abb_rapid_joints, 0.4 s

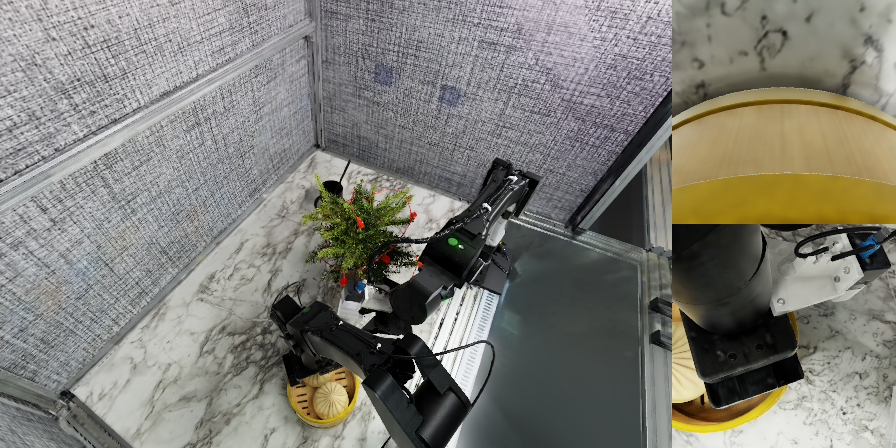R joints 77 112 108 -56 28 40, 179 146 220, 54 33 -77, 51 -86 -1, 38. L joints -15 92 55 -54 0 23, 248 237 52, -1 1 -100, -63 -78 0, 87. Camera 82 435 864, 33 -57 -75, -87 -50 0
T_ROB_R: MoveAbsJ [77.1,112.2,108.1,-56.1,28.0,39.9], vmax, fine, tool0;
T_ROB_R: g_MoveTo 38.5;
T_ROB_L: MoveAbsJ [-15.1,92.2,55.3,-54.3,-0.2,23.4], vmax, fine, tool0;
T_ROB_L: g_MoveTo 87.3;

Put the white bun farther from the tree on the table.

T_ROB_R: g_MoveTo 39.0;
T_ROB_L: MoveAbsJ [-15.3,92.9,54.6,-52.8,-0.3,22.2], vmax, fine, tool0;
T_ROB_L: g_MoveTo 75.1;
